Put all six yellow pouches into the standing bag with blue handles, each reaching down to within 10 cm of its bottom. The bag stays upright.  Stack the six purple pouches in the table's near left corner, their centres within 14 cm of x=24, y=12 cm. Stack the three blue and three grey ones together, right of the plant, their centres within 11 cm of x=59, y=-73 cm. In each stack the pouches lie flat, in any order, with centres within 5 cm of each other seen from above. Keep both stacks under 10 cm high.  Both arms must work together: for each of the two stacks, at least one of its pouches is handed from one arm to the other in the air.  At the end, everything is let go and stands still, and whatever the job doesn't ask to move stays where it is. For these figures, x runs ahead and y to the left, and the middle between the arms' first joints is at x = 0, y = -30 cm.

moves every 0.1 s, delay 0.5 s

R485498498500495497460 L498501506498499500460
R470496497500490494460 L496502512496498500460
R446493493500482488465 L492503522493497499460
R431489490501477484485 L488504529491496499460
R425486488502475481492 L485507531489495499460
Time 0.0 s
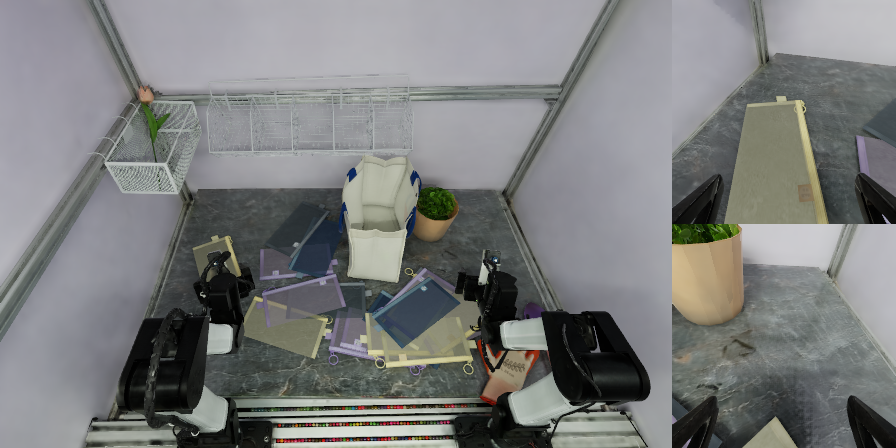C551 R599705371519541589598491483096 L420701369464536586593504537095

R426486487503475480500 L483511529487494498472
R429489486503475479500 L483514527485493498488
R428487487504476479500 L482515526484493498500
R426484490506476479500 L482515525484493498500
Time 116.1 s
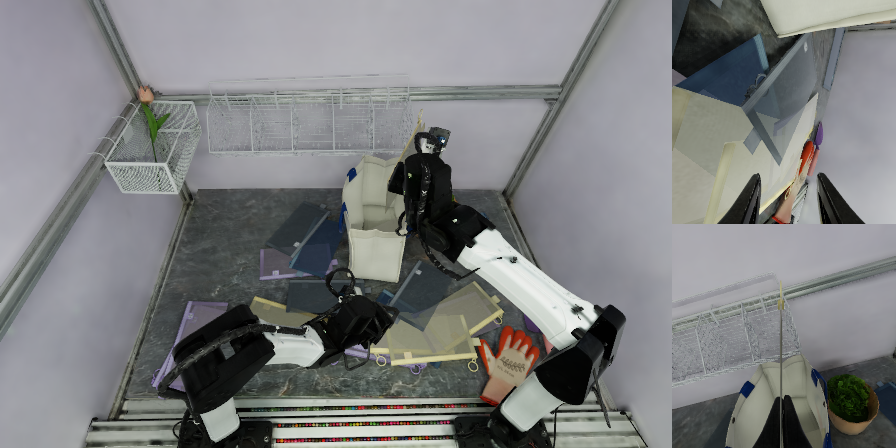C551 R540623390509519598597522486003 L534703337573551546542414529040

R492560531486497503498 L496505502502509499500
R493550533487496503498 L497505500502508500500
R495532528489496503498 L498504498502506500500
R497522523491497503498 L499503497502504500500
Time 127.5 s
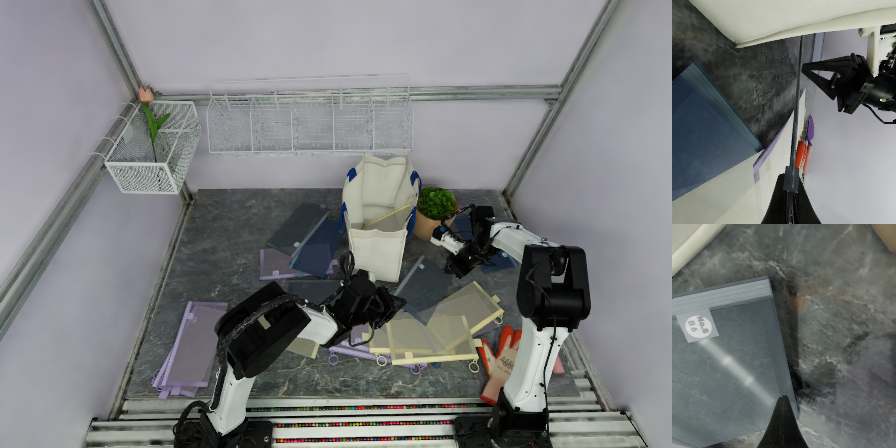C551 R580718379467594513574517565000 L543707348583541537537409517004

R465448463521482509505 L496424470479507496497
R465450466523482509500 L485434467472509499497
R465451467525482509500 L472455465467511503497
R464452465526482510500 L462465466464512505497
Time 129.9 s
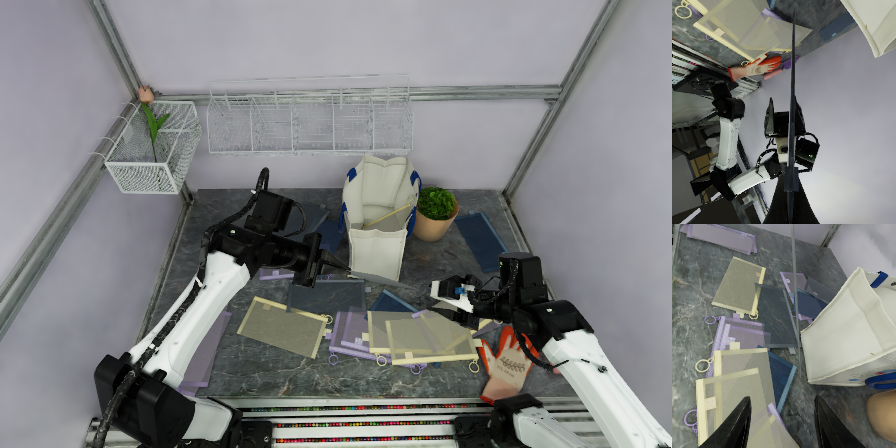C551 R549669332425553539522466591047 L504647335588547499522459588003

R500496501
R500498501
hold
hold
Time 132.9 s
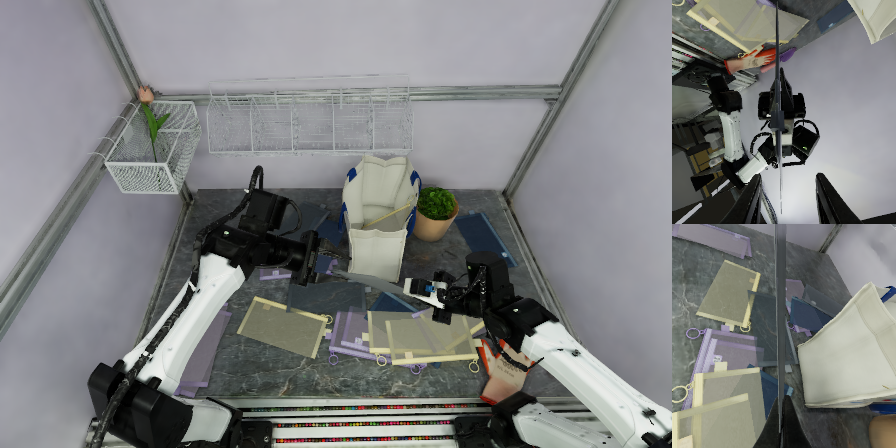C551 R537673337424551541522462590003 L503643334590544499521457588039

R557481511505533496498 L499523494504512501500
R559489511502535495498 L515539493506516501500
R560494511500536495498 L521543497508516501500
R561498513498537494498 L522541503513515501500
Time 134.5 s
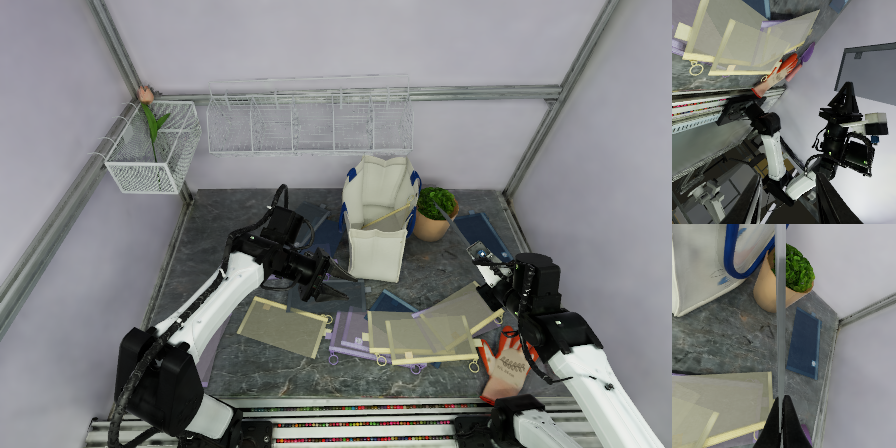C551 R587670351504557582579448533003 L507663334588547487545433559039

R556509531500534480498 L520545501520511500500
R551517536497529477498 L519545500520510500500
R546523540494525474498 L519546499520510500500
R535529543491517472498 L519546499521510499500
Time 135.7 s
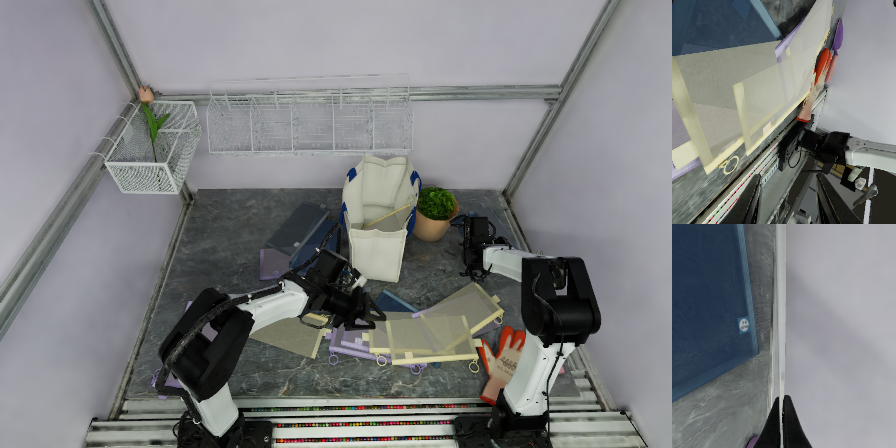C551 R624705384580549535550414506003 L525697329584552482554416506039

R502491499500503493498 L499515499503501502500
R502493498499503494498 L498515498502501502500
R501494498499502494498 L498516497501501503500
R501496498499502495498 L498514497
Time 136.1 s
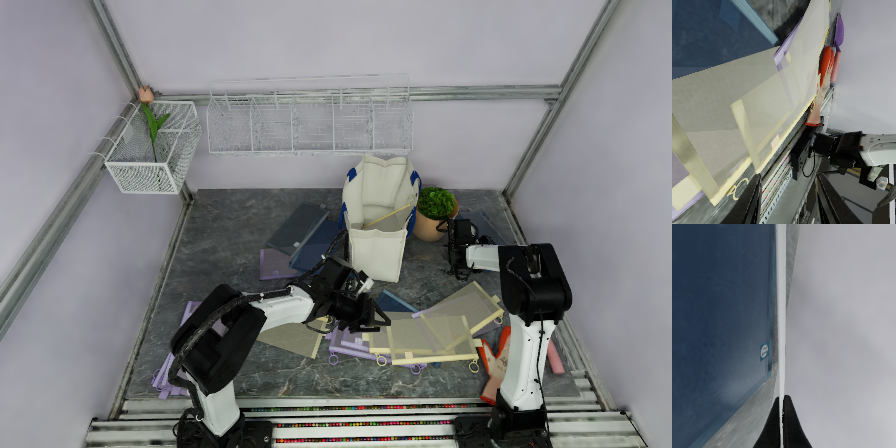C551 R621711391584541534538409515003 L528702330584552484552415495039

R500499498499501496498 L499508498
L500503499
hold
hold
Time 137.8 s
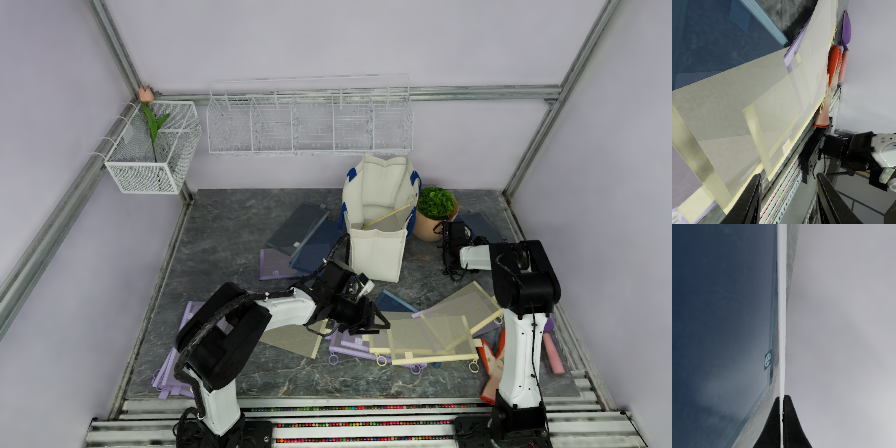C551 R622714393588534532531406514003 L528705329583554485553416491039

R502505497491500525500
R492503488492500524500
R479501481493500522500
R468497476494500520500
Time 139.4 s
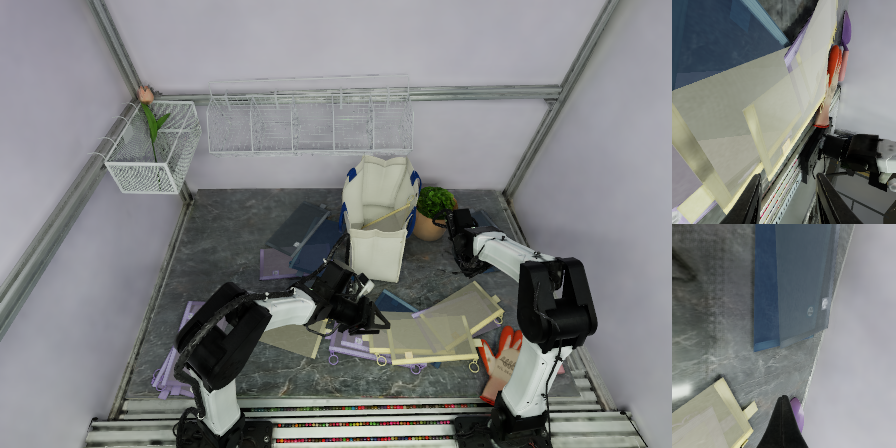C551 R605704374558577528574436522000 L528705329583554485553416491039

R466518439502505534500
R471519454500504528500
R476518465499504523500
R482510481499503516500
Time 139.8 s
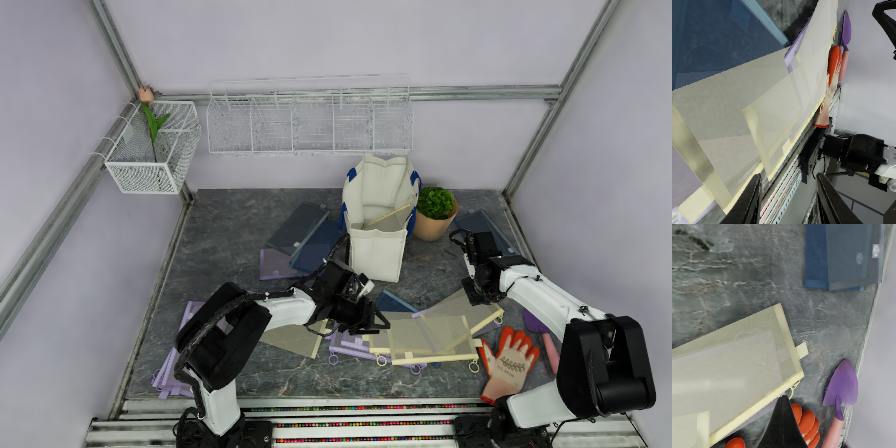C551 R596703351531590532592463515000 L528705329583554485553416491039

R487504490500502511500
R491500495500501508500
R493499496500501507500
R494500496500501506500
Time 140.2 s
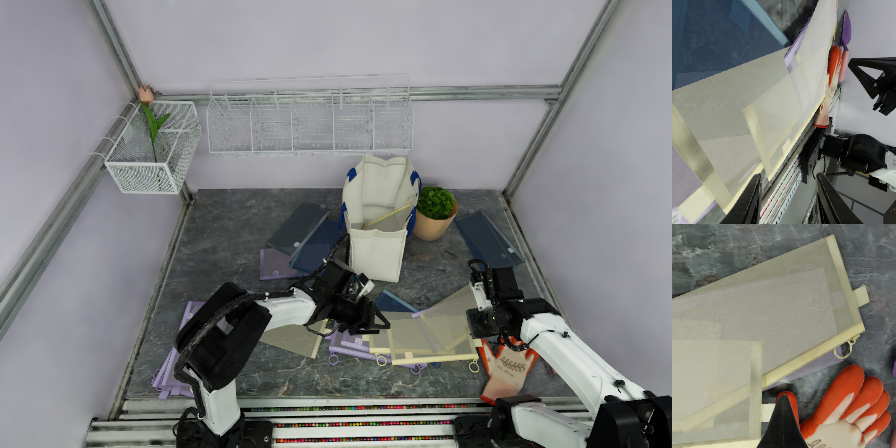C551 R589708333508594534599488510000 L528705329583554485553416491039

R495500496500501505500
R496500496500501504500
R497500496
R498501497
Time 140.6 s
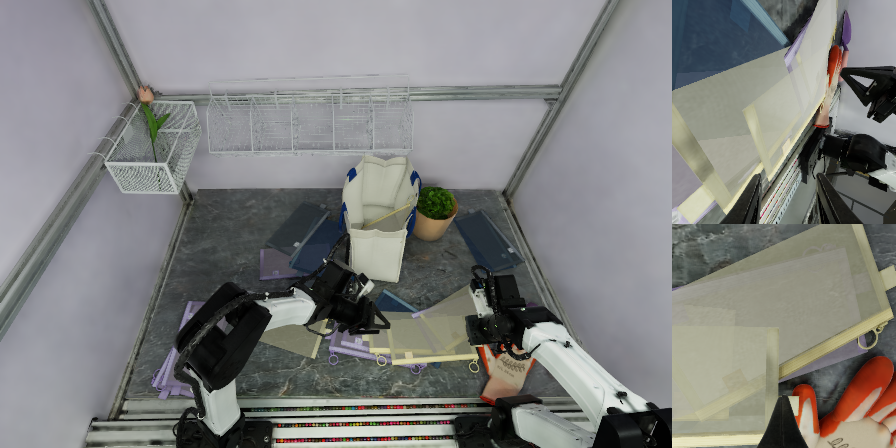C551 R587710330502594533600495508000 L528705329583554485553416491039

R500501497
R500501498
R501501498
hold
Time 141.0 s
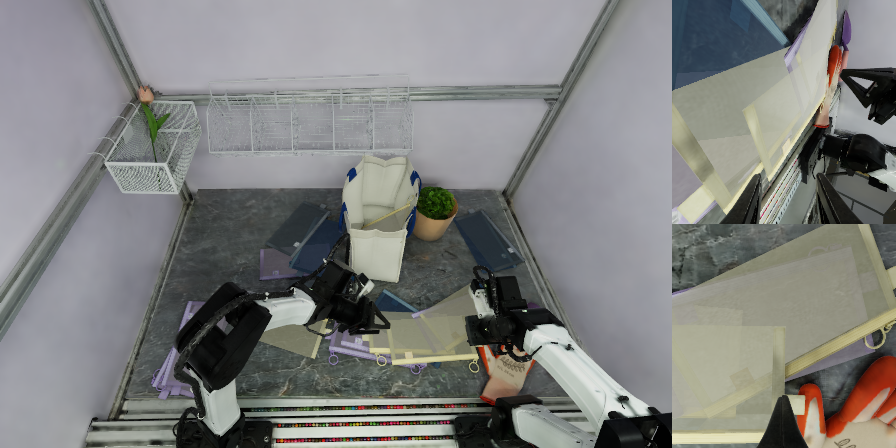C551 R586710330498594534600499507000 L528705329583554485553416491039

hold
hold
hold
R496507502497499499500
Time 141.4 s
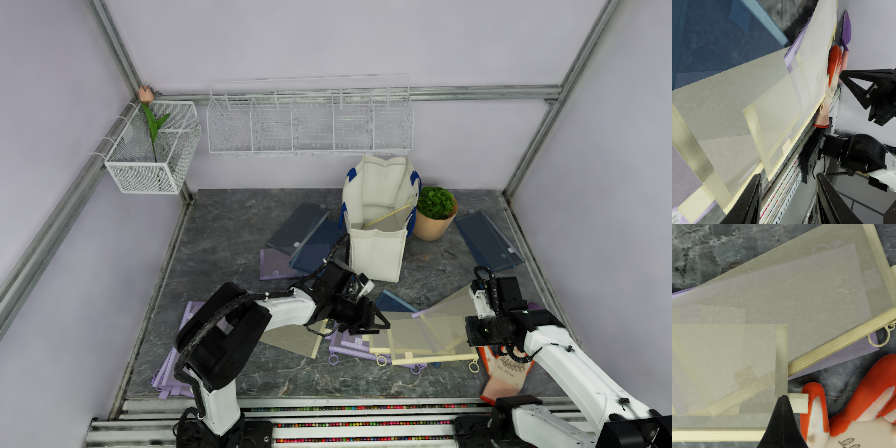C551 R585710329497594534600501507000 L528705329583554485553416491039

R492515503493499499500
R493517503493500499500
R495512505495500499500
R498503508
R499500508
R499499508
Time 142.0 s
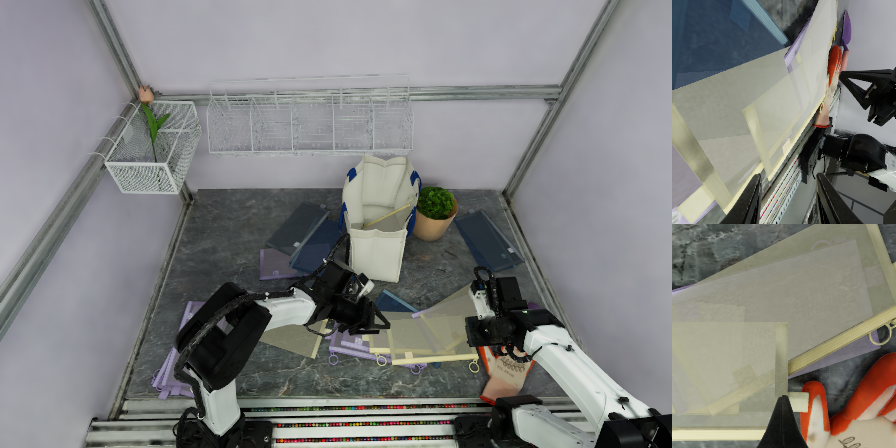C551 R585711329497595531600501507000 L528705329583554485553416491039

R499498507
R499499507
R499499506
R499500506500500499500
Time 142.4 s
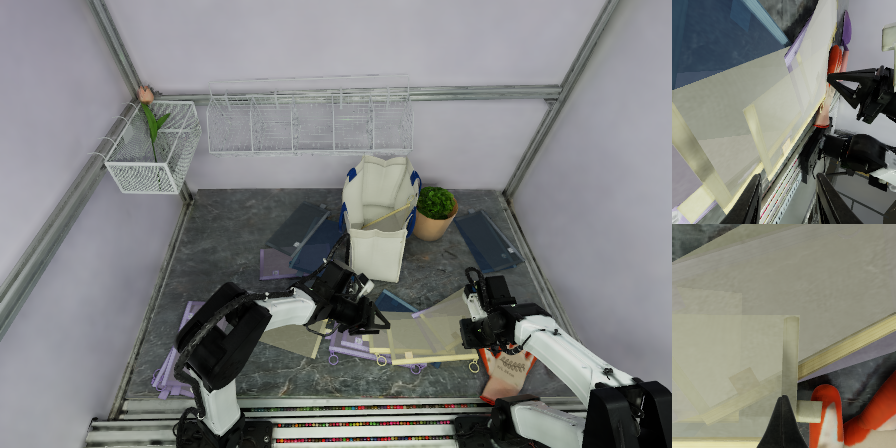C551 R584716328497597524600501507000 L528705329583554485553416492039

R499501505
R499504505498500499500
R499506505497500499500
R499507505
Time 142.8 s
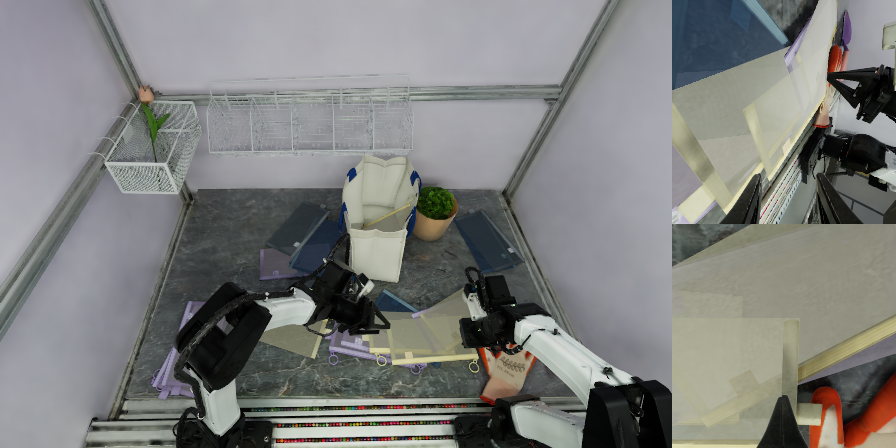C551 R584716328497597524600501507000 L528705329583554485553416492039

R498506505
R498502505
R499501504
R499501503
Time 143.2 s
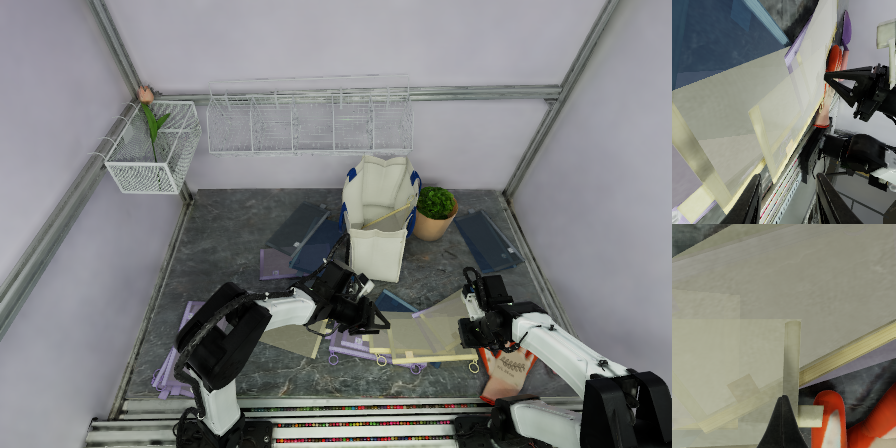C551 R584718328498598521600501507000 L528705329583554485553416492039

R499501502
R499501502
hold
hold
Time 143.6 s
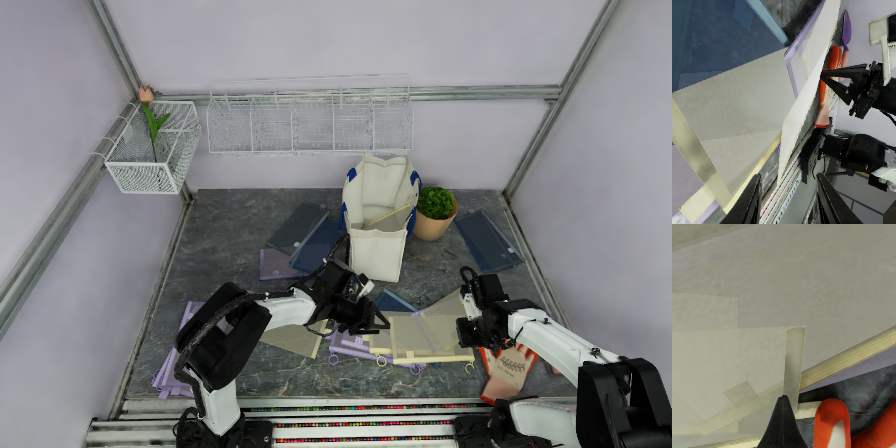C551 R583719329498598520600500507000 L528705329583554485553416492039

hold
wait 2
L504507501500501500500
L509514501500502500500
L512513500
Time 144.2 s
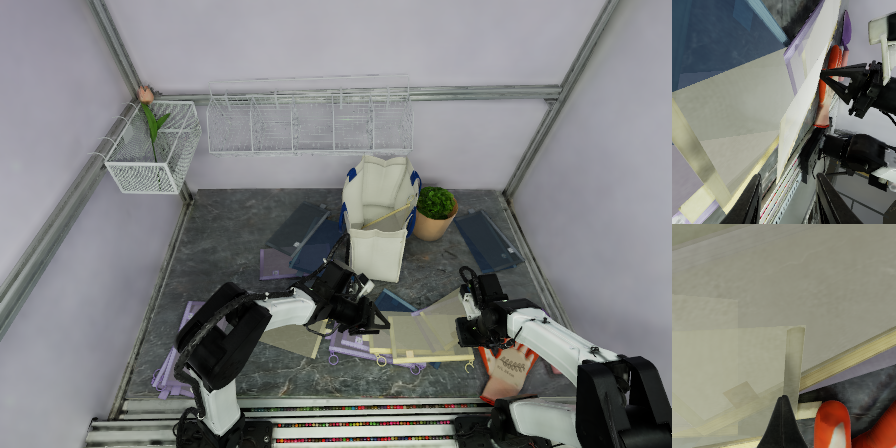C551 R583720329499598520600500507000 L528705329583554485553416492039

L514504502
L524494504504500497500
L532491505505499496500
L537493505505498497500
L535496506504497498500
L524496511504496498500
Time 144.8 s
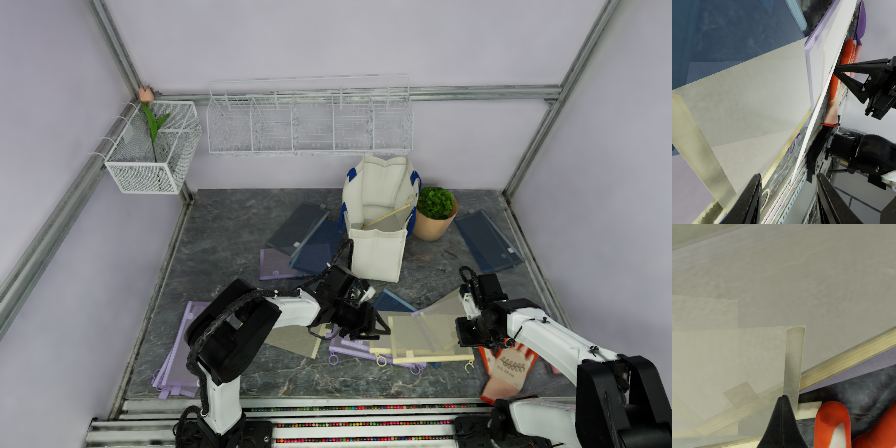C551 R583720329499598520600500507000 L528711327581556481555417494039

L514495514504496498500
L507494515504496498500
L507494514504496498500
L507494514505497498500
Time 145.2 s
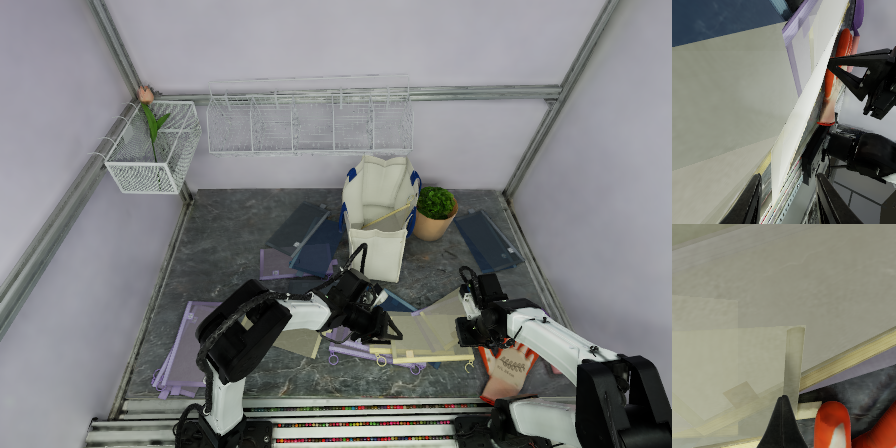C551 R583720329499598520600500507000 L536710324581554479554416492039

L507488513504497495481
L508483511503498492481
R500493499 L507476507501498489476
R500486497 L507471504500499486486
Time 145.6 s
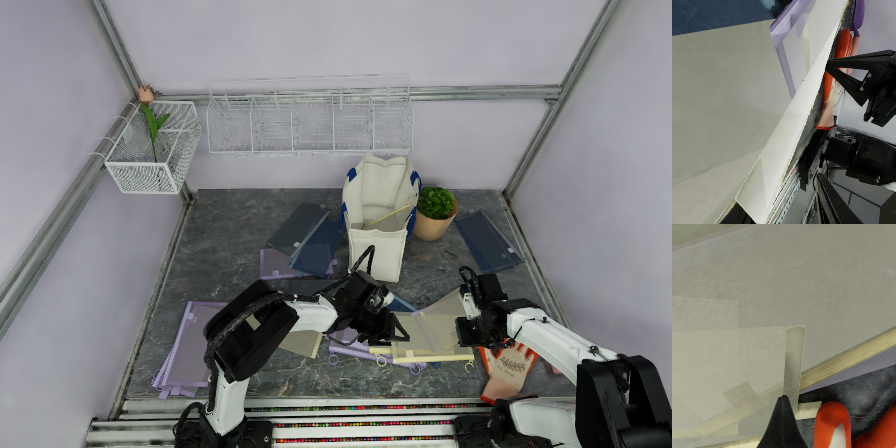C551 R583720329499598520600500507000 L540711324581554479554416492039

R510467497 L505470501499500486486
R520450497 L501475501498499488493
R528440498 L496481501497498493500
R531442494498498500500 L495486500497499497500
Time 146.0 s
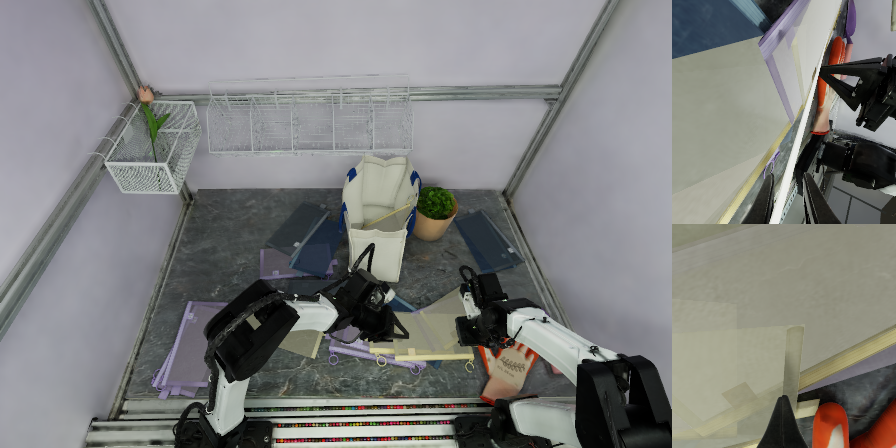C551 R584719330499598521600499507000 L541709326583552482552415492017

R509459490493502506540 L496474500
R488472491490507512540 L496463500
R471479495489512518534 L485454510511500494498
R466480499489518520509 L476451520522501491498
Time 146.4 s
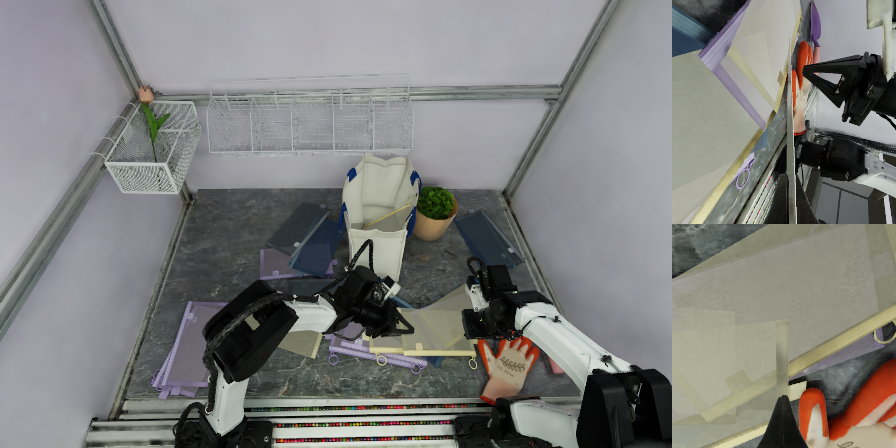C551 R587709333500597523600499504000 L544702326589541482540409492003

R466477502490522521505 L464458527531501491498
R466474504491524521500 L458468525535502494498
R466473504490525521500 L454481517537503498498
R465473504489525521500 L454487513538504500498
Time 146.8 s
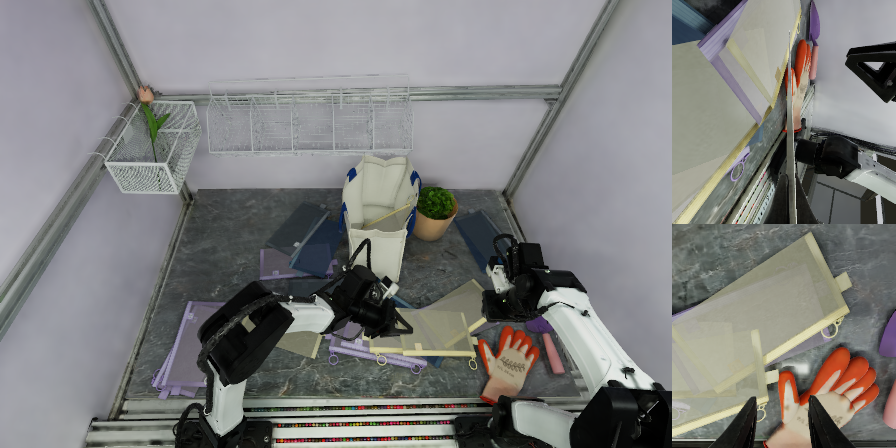C551 R592695335497597523600503498041 L543699326590541482540409494002

R465472504488525520500 L454491509539505501498
R465472504487525520500 L455493507540506502498
R466471503486525520500 L459494503540507504498
R466471503486525520500 L462493500540507505498
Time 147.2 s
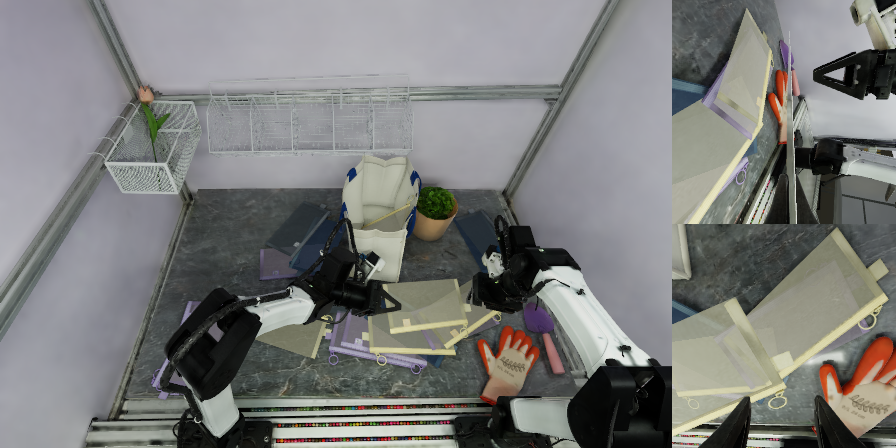C551 R582689340483597518596520479048 L534686336593536495533411470002

R466472503485524520500 L466492497540508505498
R465472503484524519500 L467492497540508506498
R464474504482523519500 L468493497540507507498
R463476505480523518500 L469493497540507508498
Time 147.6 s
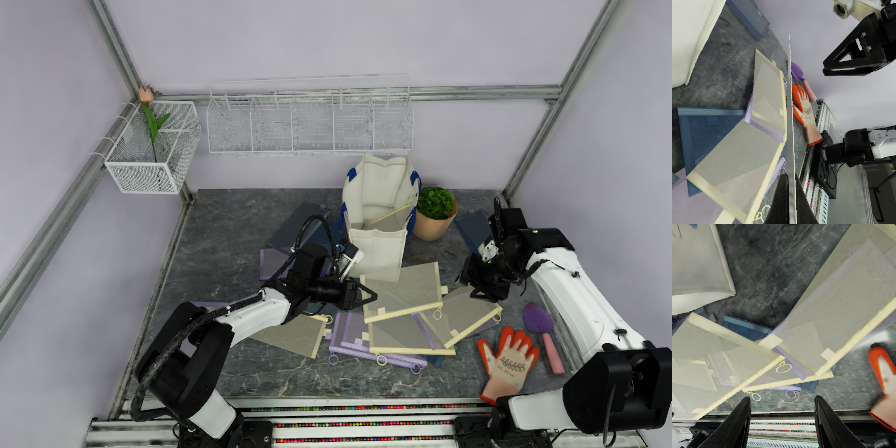C551 R572681344470594516583534456048 L520684341592538507534427441002

R461480504478522518500 L469494497540506509498
R460483503477521517500 L469495499539506510498
R462487500477519515500 L471495499536505510498
R465490499478517513500 L474496499533504510498
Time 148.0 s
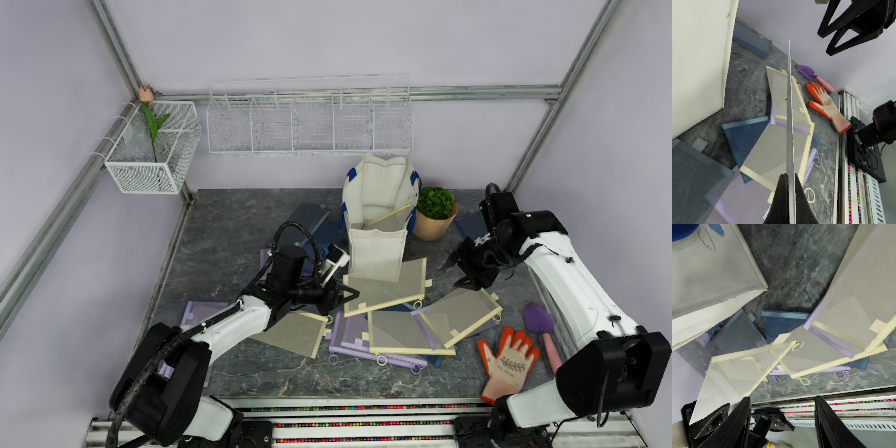C551 R562673349458589515564541435048 L509682342591538516533455417002

R473493496481513510500 L480497498527503509498
R479495495484510508500 L484498497521503508498
R488495495489507506500 L489499498514502506498
R494494495493504504500 L492501497508501504498
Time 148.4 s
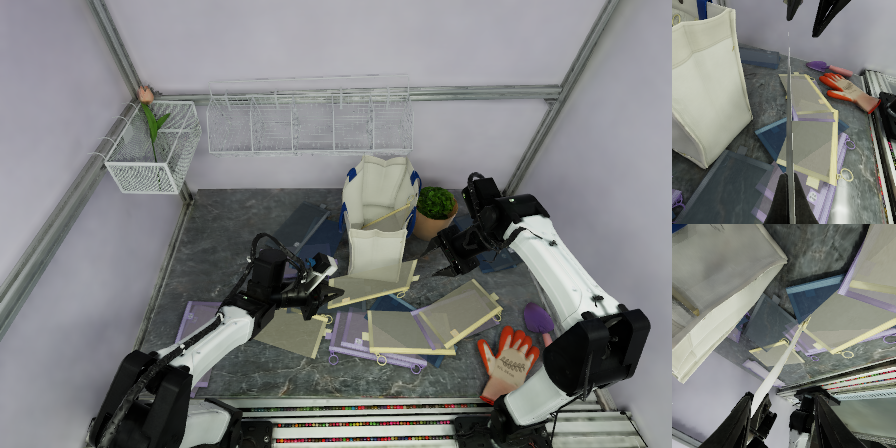C551 R550668353447584510543537418048 L500680342590536525531491405002

R497494495496502503500 L494502497504500502498
R498494496497501502500 L495502497
R499495495 L495502497
R499495495 L495501497
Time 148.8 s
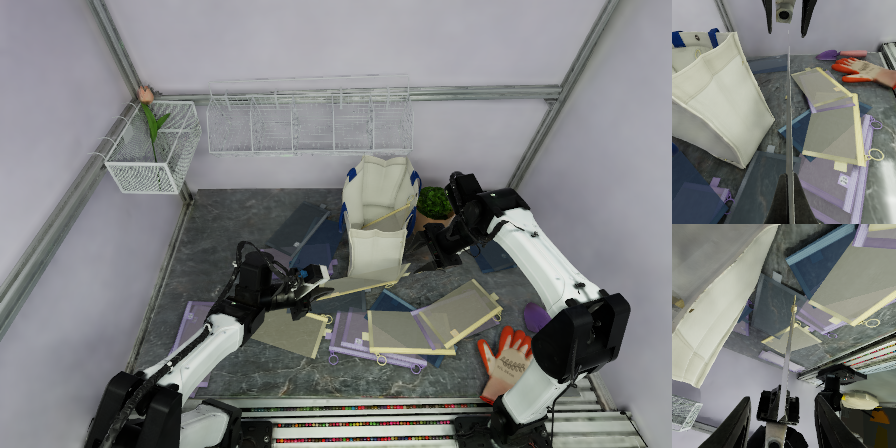C551 R542668354441581503530525408048 L495678342588535532527517405002

R499497495 L496500498
R500498496 L498500499
R500498497
R500498499 L499502499
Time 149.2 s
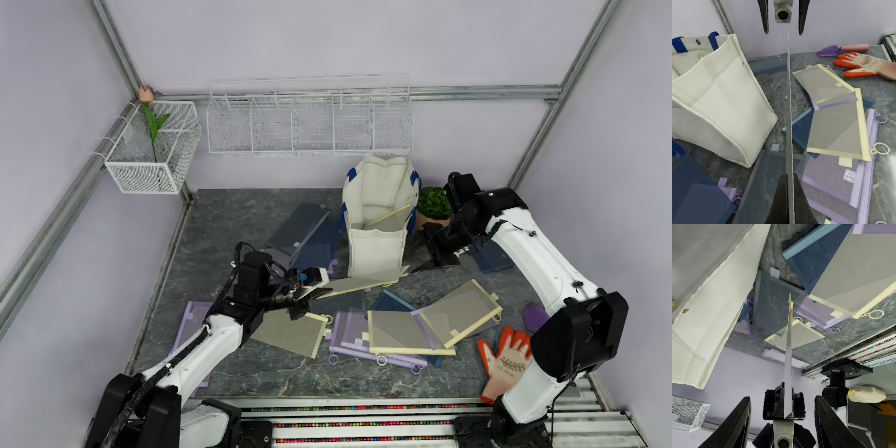C551 R541667354440580503526523406048 L494678342588536532526521406002

R501499500
hold
hold
hold
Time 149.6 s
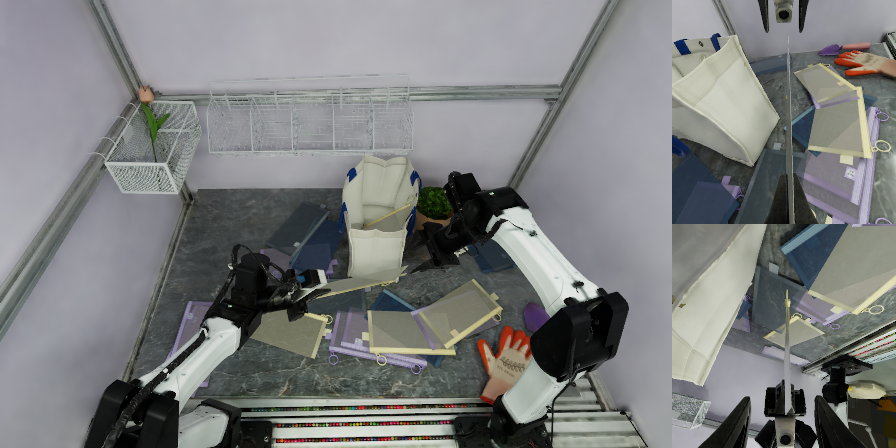C551 R540667353439579501526522406048 L494678342587535534527523406002

R489517501
R478532502
R472540501500500500482
R473536505502501500482
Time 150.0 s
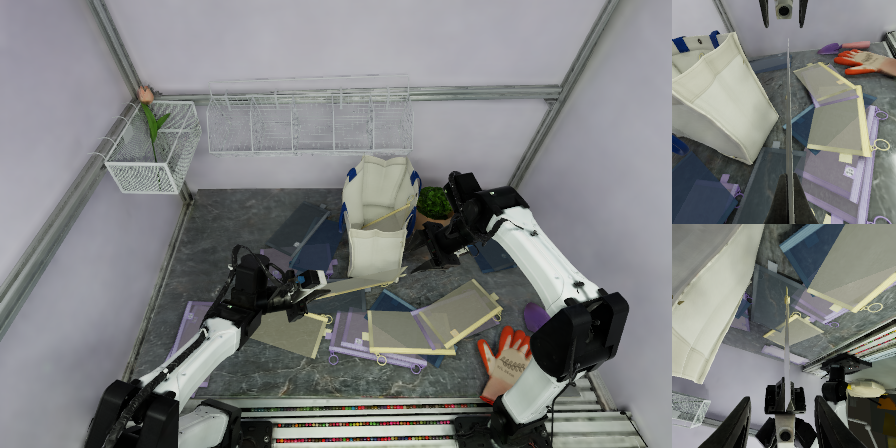C551 R540666353439579501526522406048 L493678342587536534527523406002

R484520510504502500474
R494510511504503500483
R500506509503502499477
R502506506502502498485
R502506504
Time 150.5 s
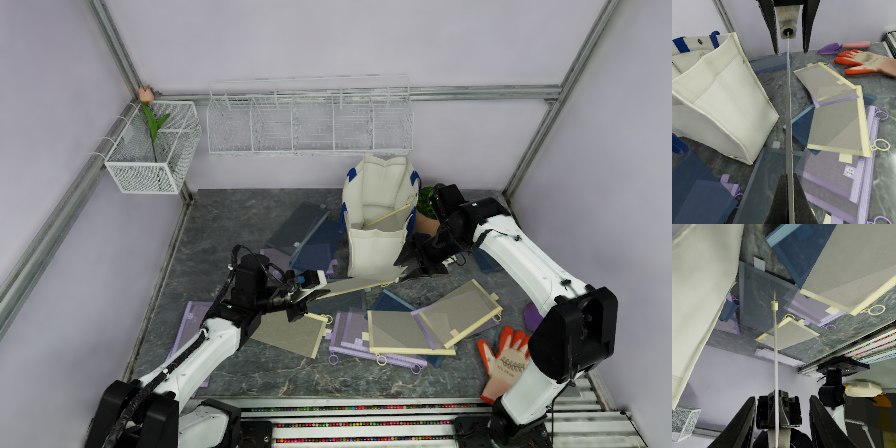C551 R534675350439579497528518406036 L493678342587536534527523406002

R502507504 L501500499
R502507504
R502506504
R502504504 L502499499
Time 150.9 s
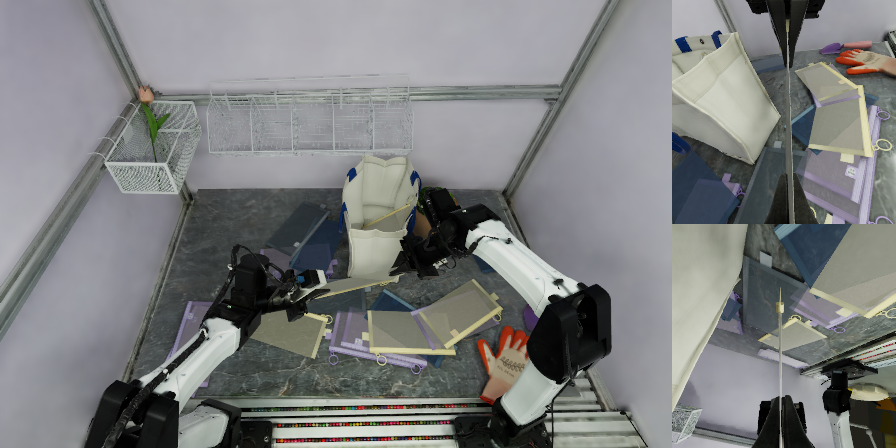C551 R531677352437578499527521406004 L493678342587536534527523407002

R502503504 L502499499
R503503504 L502498499501501500538
R503503503 L501498500501501500538
R502502502 L501498500501501500525
R499499497
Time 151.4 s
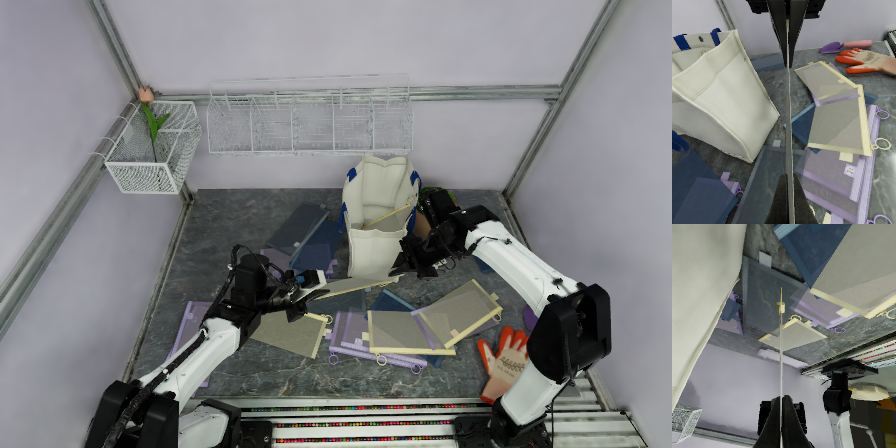C551 R531678352437578499527521406003 L493679342587536534527522406002

R498498495498498503498
R498497495498498503498
R498498495498498503498 L490499498
R497498495498498502498 L479499495
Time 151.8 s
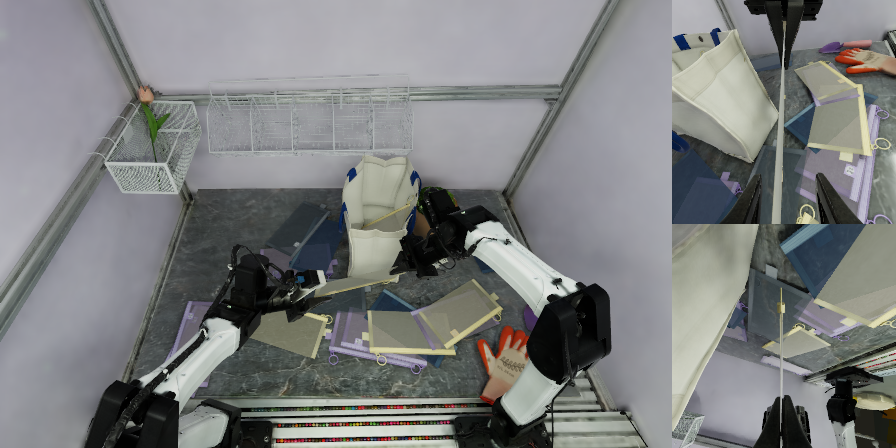C551 R532679354440580503526522406003 L493679342587536534527522406039

R507478488502504495498 L465499490
R518458483507511487498 L457501485
R524434485514517485498 L479511488502504505500
R525413489521521487498 L504520494505508509500
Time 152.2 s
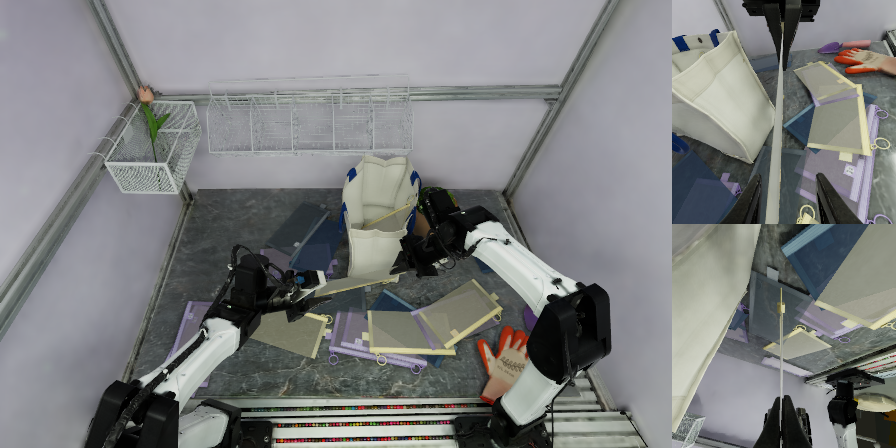C551 R532679354440580503525522406003 L493678342587536533526523406039

R525410498525521489498 L526523498509512512500
R524417503524520490498 L531524506512510515500
R518428511525514487498 L533519512516507515500
R514434516527509485498 L535514516519506515500
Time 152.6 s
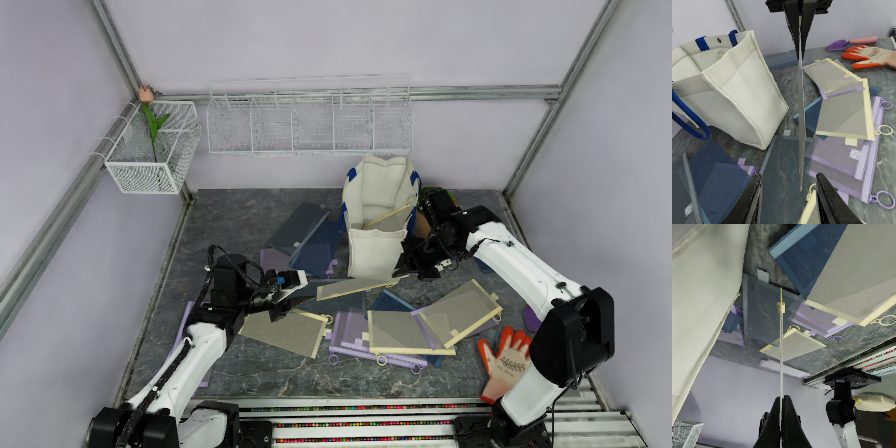C551 R533675351445583504524520405003 L482676342585535538530527409039

R509447523528503481498 L538511517521505514500
R506459528527499478498 L540510517522505514500
R505469533527497474498 L542510515522504514500
R505470536528495473498 L544510515522504513500
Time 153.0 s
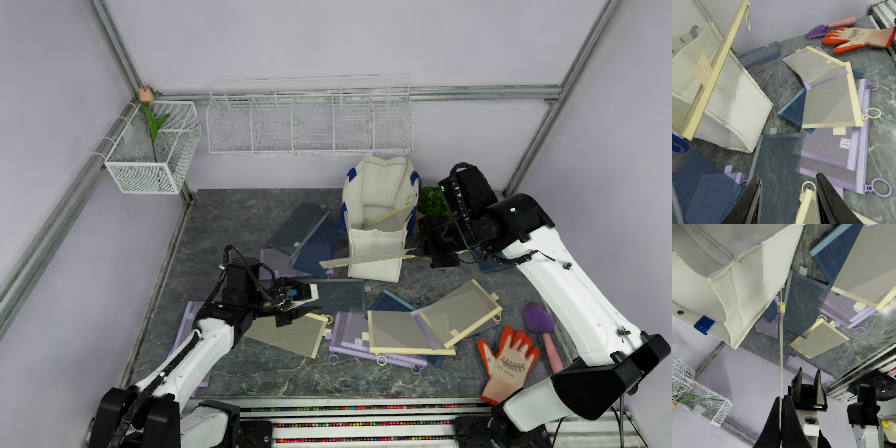C551 R537646349453582533512543411003 L489683338586542528514534407039

R507469537529495473498 L545510513522503512500
R509467538530495473498 L545511512522503511500
R510465540531496473498 L545511510522502511500
R509463542532496472498 L545511509522502510500
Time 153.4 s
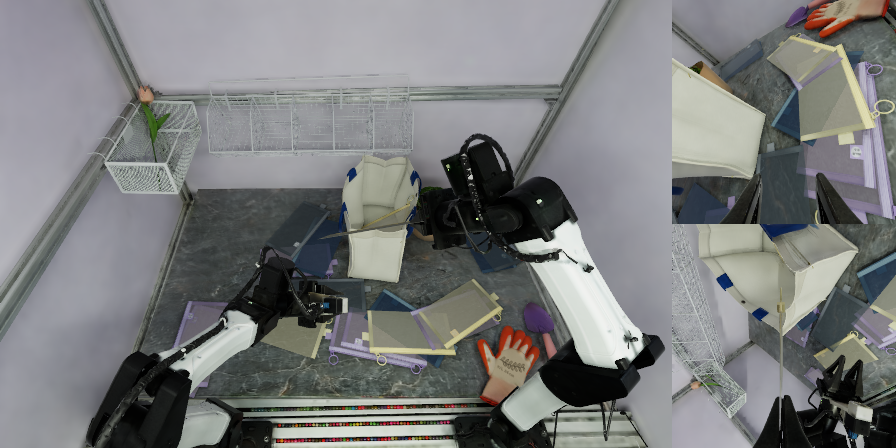C551 R536629354463576554520563425003 L503688338584549525497550414039

R509461542531496472498 L546510507522502509500
R508460541530496471498 L545511506522501509500
R509461538528495470498 L545512505522501508500
R511463536526496469498 L545512504522501508500
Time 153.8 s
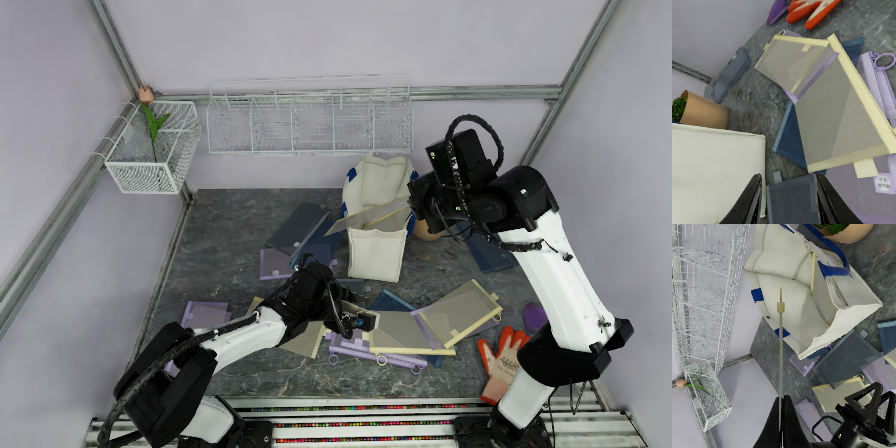C551 R536624364476569568542570443003 L519693337580554525481564425039

R513467534524496468498 L545513502522500507500
R513471533521496467498 L544514500522500507500
R513478531518497468498 L540514499521500506500
R513482528515498470498 L535513500519499506500
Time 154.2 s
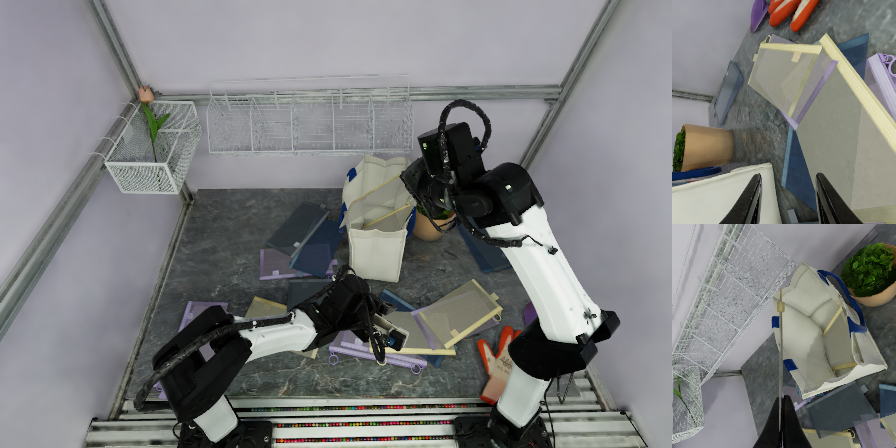C551 R537619374486558580566566463003 L534697335577557529468574440039

R511486523512500476498 L526510503516498504500
R509487519510501481498 L521507505513497503500
R508487514509502488498 L511504507509497501500
R507487510508503493498 L506502508506496500500
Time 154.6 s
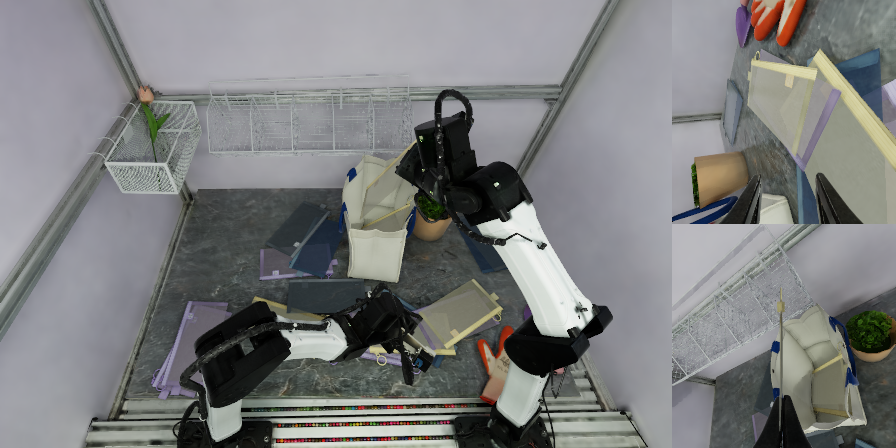C551 R538614382494547588586547481003 L549703331575557534458580458039

R507487508507504497498 L503501507504496499500
R507484506507504500498 L503502506503497499500
R507484505507504501498 L502503505502497500500
R507484505507504502498 L502504504502497500500
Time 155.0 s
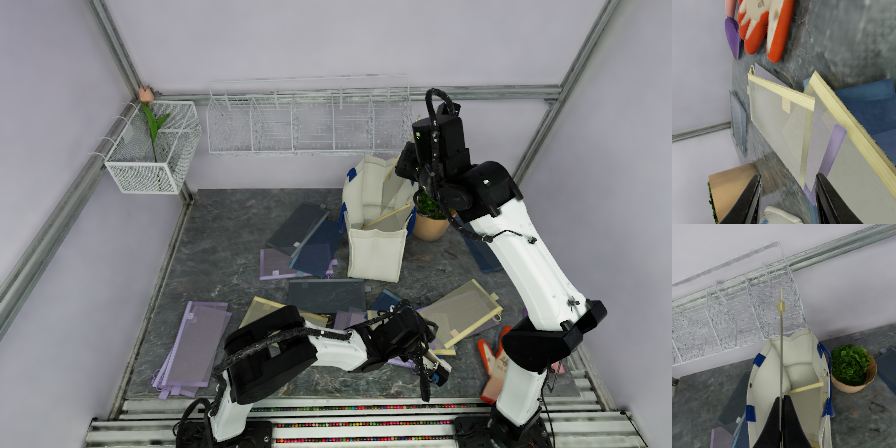C551 R540614387499542591596526489003 L558707328573556539453583470039

R506486505506504502498 L502503503
R504489503504503502498 L502501502
R502493501503502501498 L502498501
R501496500 L501498501
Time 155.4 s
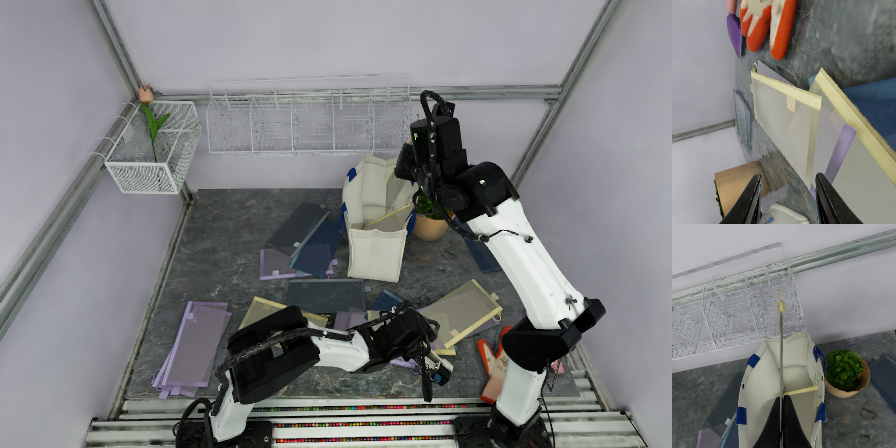C551 R540615388501541591597521490003 L558706329573554542453584472039

hold
R499501499
R499502498
R499502498
